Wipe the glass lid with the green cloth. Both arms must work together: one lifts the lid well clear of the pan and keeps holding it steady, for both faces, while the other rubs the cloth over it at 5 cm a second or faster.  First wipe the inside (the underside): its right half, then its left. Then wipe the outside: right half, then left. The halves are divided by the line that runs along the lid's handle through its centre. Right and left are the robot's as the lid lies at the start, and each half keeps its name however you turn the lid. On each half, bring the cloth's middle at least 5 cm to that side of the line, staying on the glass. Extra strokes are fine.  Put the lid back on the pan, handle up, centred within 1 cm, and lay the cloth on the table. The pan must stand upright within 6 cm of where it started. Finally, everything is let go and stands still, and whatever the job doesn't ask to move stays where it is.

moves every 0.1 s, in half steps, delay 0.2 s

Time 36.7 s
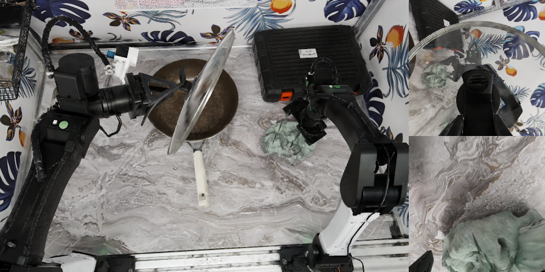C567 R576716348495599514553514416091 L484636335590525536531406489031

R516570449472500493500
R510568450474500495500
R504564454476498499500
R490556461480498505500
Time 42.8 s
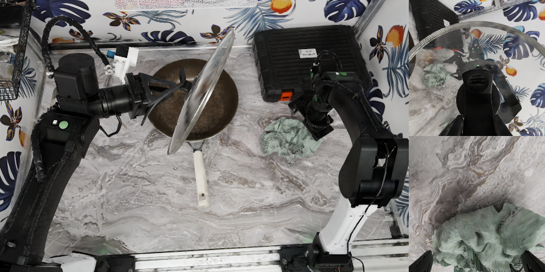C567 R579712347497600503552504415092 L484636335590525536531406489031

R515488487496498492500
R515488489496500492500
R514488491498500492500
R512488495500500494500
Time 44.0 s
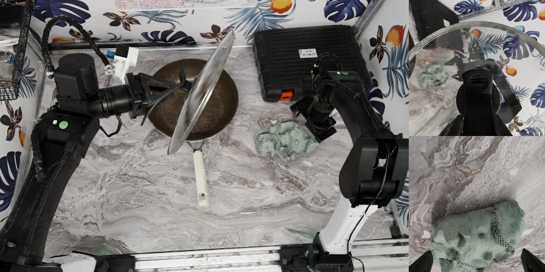C567 R581711345500600499553499415092 L484636335590525536531406489031

hold
hold
hold
hold
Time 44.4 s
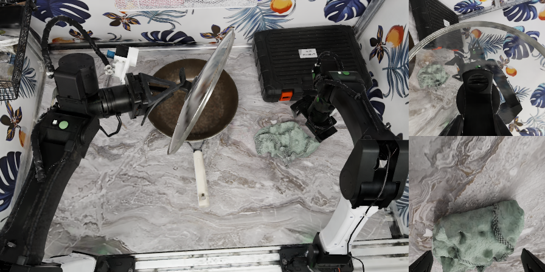C567 R581710345500600500553500415092 L484636335590525536531406489031

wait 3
R495504484510502506500
R491506470519504513500
R490510457527506517500
R489508467531506519500
R490518496525504515500
R489528514518502511500
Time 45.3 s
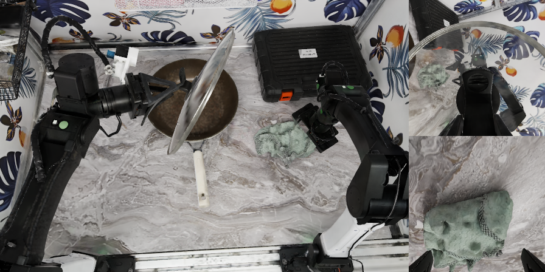C567 R581710337496600507551509414092 L484636335590525536531406489031

R491538524510502506500
R493544518504502504500
R493548512
R492554508
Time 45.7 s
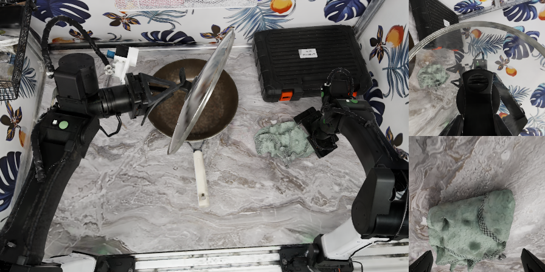C567 R580711337493598517550518415092 L484636335590525536531406489031

R490560506494500504500
R488562505494500504500
R488564505494502504500
R488564503494502504500
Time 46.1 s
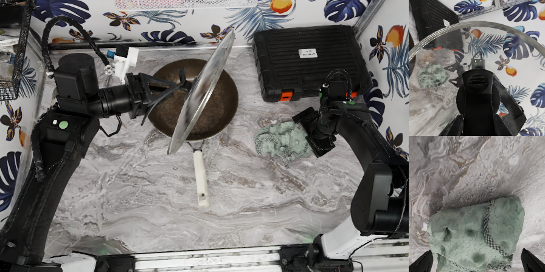C567 R580715339493598519550520415092 L484636335590525536531406489031

R488564501494502504500
R488566499494502504500
R488572497492500504500
R486576495492500504500
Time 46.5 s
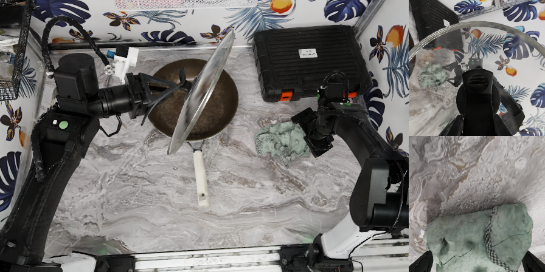C567 R580718341493598520549521415092 L484636335590525536531406489031

R486572491490500504500
R486570489490500506500
R487568487488500505500
R487568485488500505500
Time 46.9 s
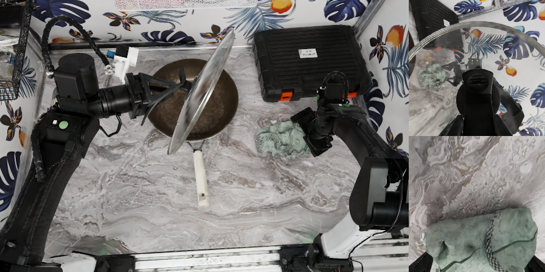C567 R580719342493597522549522416092 L484636335590525536531406489031

R485568483486500505500
R485568481486500505500
R485566479486500505500
R485566479484500505500
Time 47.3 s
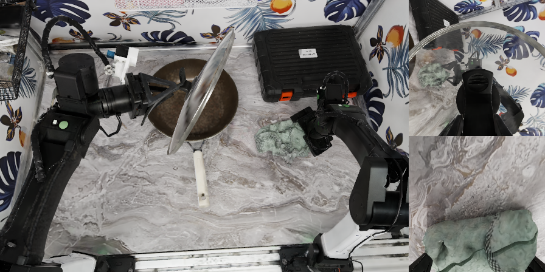C567 R581719343494597523549523416093 L484636335590525536531406489031

R485566477484500505500
R483566475484500505500
R483564475484500507500
R483564475482500507500
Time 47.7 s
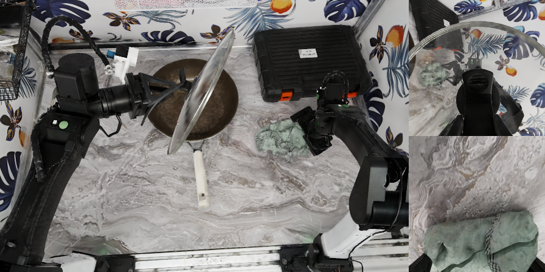C567 R581719343494597524549524416093 L484636335590525536531406489031

R483564473482500507500
R500500500500500500500
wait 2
R496504500
R496504500
R496504500
R496504500
R496492500
R498478500
R496466492482500497500
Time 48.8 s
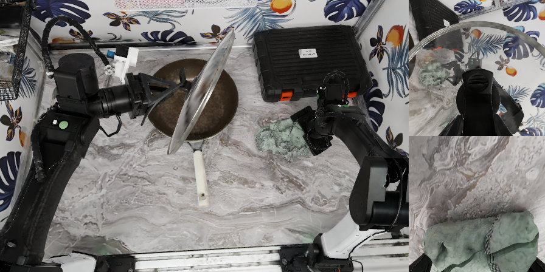C567 R581719343494597524549524416093 L484636335590525536531406489031

R493458484466502492500
R491464478459502488500
R492490462449502488500
R498516446452502490500
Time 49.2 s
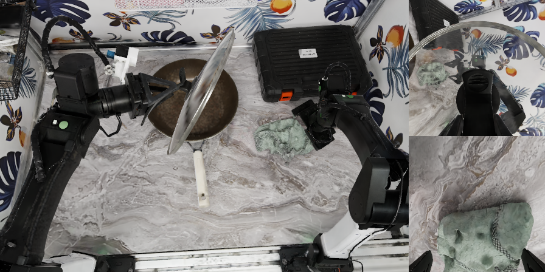C567 R580711346494598521550521416093 L484636335590525536531406489031

R506522450464504492500
R508520460476504493500
R507516476484502493500
R507516486488502493500
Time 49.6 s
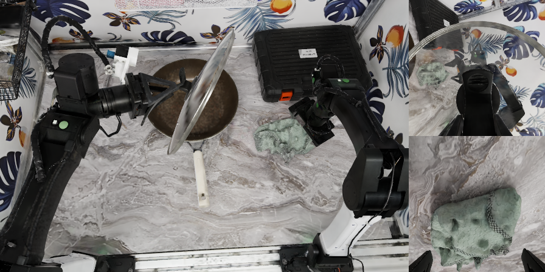C567 R578709343497600505550506414093 L484636335590525536531406489031

R504516490490502496500
R504514494494502496500
R502508498
hold
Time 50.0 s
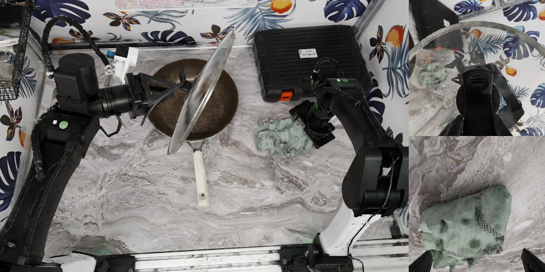C567 R579711341498600501549502413093 L484636335590525536531406489031

hold
hold
hold
R498504508500498500500
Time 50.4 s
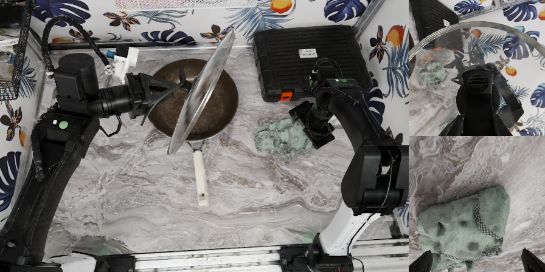C567 R579711340500600500549500413093 L484636335590525536531406489031

R497506518500496500500
R497508518
R497506512
R500512504
R500522504
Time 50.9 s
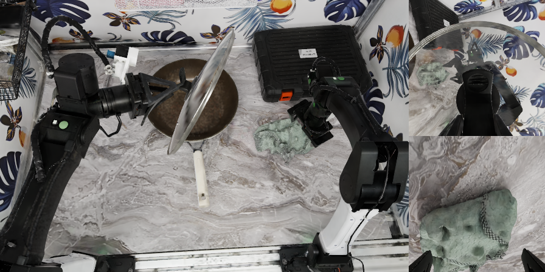C567 R579713342500600499549500413093 L484636335590525536531406489031

R500538504
R500554500
R500560498
R500556500
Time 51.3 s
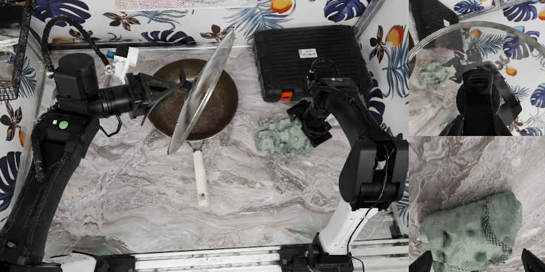C567 R579715343500600500550500413093 L484636335590525536531406489031

R500548502
R498546502
R498544500
R498540500
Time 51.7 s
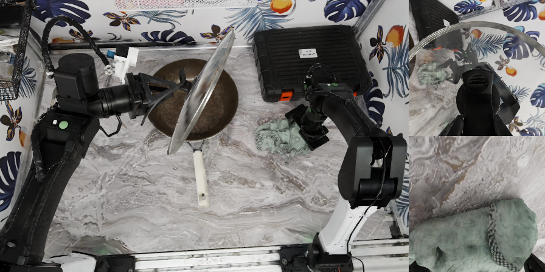C567 R579720342500600499550499413093 L484636335590525536531406489031

R500538500
R500536500
R500534500
R500534500
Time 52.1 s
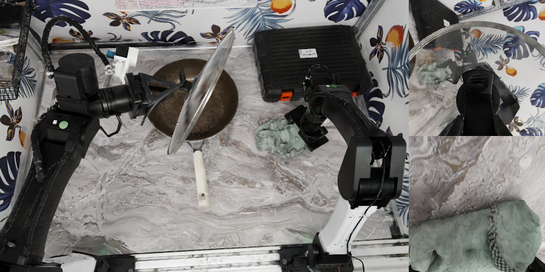C567 R579721342501600500550500413093 L484636335590525536531406489031

R500534500
R500534500
R500532500
R500532500
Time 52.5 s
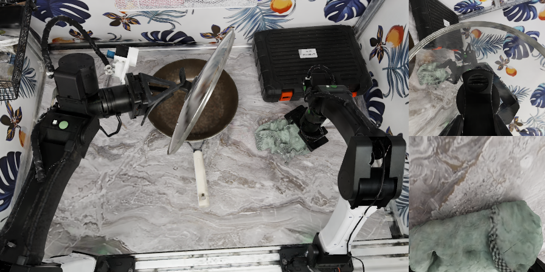C567 R579721342501600500550500413093 L484636335590525536531406489031

R500532500
R498532500
R500532500
R500532500
R500532500
R498532500
R500532500
R500530500
R500530500
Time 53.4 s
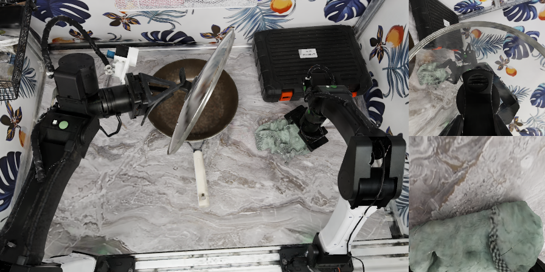C567 R579721342501600500550500413093 L484636335590525536531406489031

R500530500
R498530500
R498530498
R498532500506498504500
R498534500512498509500
R498534502517498513500
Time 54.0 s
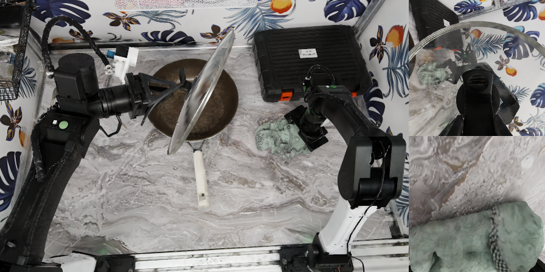C567 R579721342501600501550500414093 L484636335590525536531406489031

R494534504521498517500
R494532502515498517500
R492530502507498514500
R492530502501498512500
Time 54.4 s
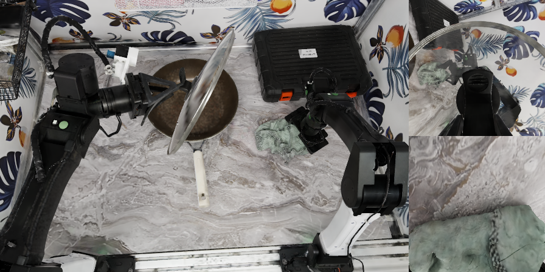C567 R579722342500600510551508414093 L484636335590525536531406489031

R492530502502498510500
R492530502502498510500
R492530502502498510500
R492530502502498510500
R492530502502498510500
R492530502502498510500
R492530502500498510500
R492530502500498510500
R492530502502498510500
R492530502502498510500
R492530502502498510460
R492530502500498510460
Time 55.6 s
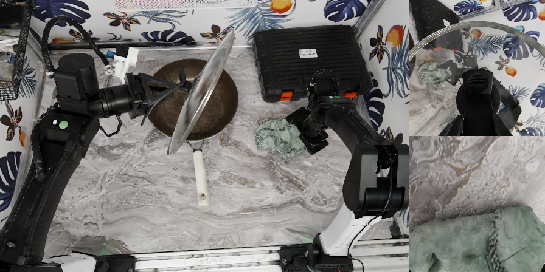C567 R579722342498599511551511414093 L484636335590525536531406489031

R492530502502498510460
R492530502502498510460
R490530502502498510460
R490530502502498510490
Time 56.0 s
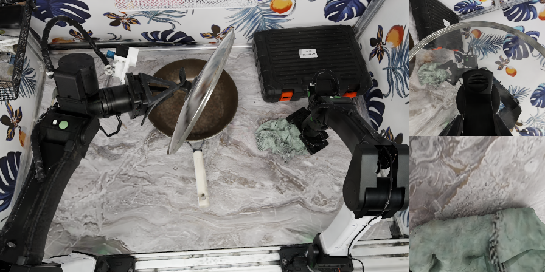C567 R580722342498599511550511414092 L484636335590525536531406489031

R490530502502498510490
R490530502502498510490
R490530502502498510490
R490530502502498510490
R490530502502498510490
R490530502502498510490
R490530502502498510490
R490530502502498510490
R490530502502498510490
R490530502502498510490
R490530502502498510490
R490530502502498510490
R492522502500498508490
R496516500500498504490
R498510500500498502490
R500504500500500500490
R498500500
R498496500
R500490500
R500486500
R500480502
R500476502
R500478502
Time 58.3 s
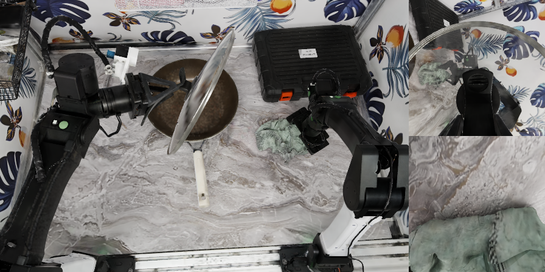C567 R580722342498599511550510414091 L484636335590525536531406489031

R500482498500500502460
R500486494500500502460
R500486494500500502460
R500486494
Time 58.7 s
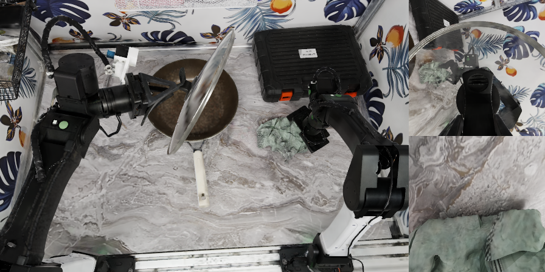C567 R580721343499599512550511414089 L484636335590525536531406489031

R498486494
R498486494
R498488496
R498486496
R498488498
R498488502
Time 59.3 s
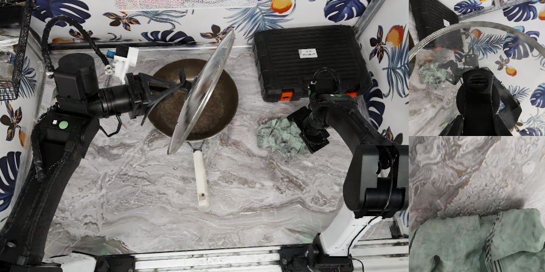C567 R580721343499599511550510414089 L484636335590525536531406489031

R498492506
R500494510
R501494512
R501494512
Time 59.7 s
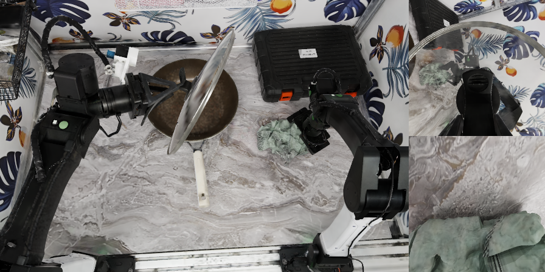C567 R579720341498600509550509414089 L484636335590525536531406489031

R501496512
R500496510
R500498508
R502498506
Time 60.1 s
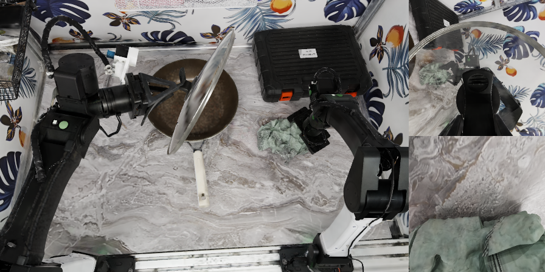C567 R579720342497599510550510414089 L484636335590525536531406489031

R502500504
hold
hold
hold
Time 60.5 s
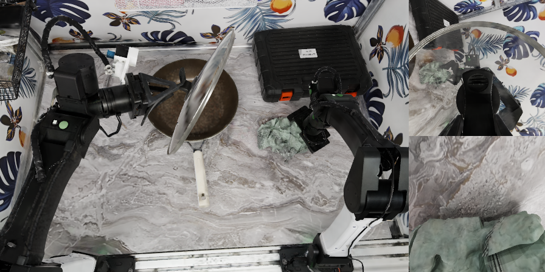C567 R579719342497599512550511414088 L484636335590525536531406489031

hold
R502494498
R500486498
R500478500
R500474496
R500476492
R501478488
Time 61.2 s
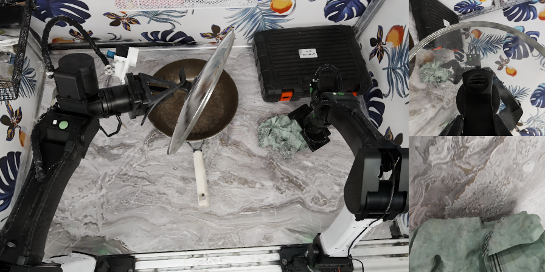C567 R579717344497599513550513414088 L484636335590525536531406489031

R501478488494500500490
R501478488494500500490
R501486488494500500490
R501494486494500500490
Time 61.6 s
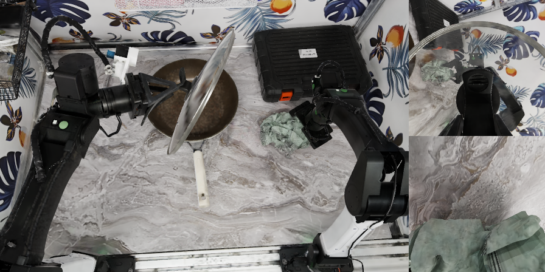C567 R579714344498599514550513414088 L484636335590525536531406489031

R501500486494500500490
R501500488
R500500490
R500500490
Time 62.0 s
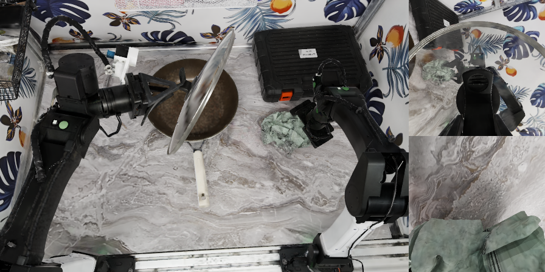C567 R579712344498599513550513414087 L484636335590525536531406489031

R500500492
R500500496
hold
hold
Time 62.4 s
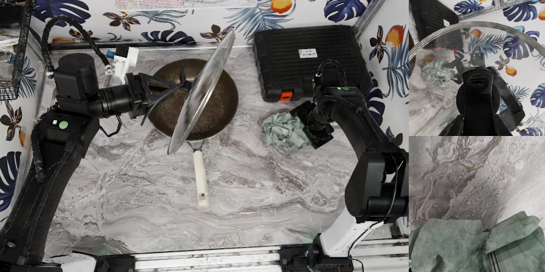C567 R579712343497599512550511414087 L484636335590525536531406489031

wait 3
R500490500
R500482500
R500460500
R500444498
